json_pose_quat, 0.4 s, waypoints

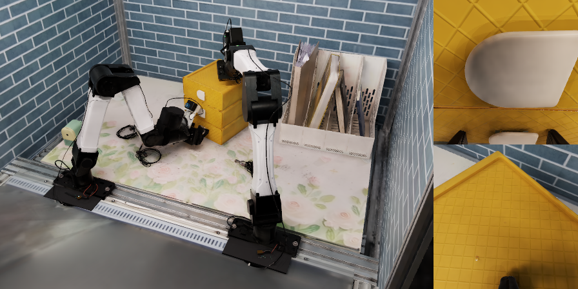R 473 -23 236, 65 38 -66, 51 -86 0, 0. L 374 57 49, 90 -28 -34, -29 -96 -1, 63. Camera -777 -466 919, 75 29 -60, 36 -93 0
{"right": {"position": [0.473, -0.023, 0.236], "rotation": [0.109, -0.879, -0.238, -0.398], "gripper": 0.000}, "left": {"position": [0.374, 0.057, 0.049], "rotation": [0.083, 0.808, -0.124, 0.570], "gripper": 0.063}}

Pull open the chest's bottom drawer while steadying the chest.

{"right": {"position": [0.467, -0.027, 0.219], "rotation": [0.102, -0.892, -0.242, -0.366]}, "left": {"position": [0.375, 0.052, 0.044], "rotation": [0.089, 0.812, -0.130, 0.563], "gripper": 0.064}}
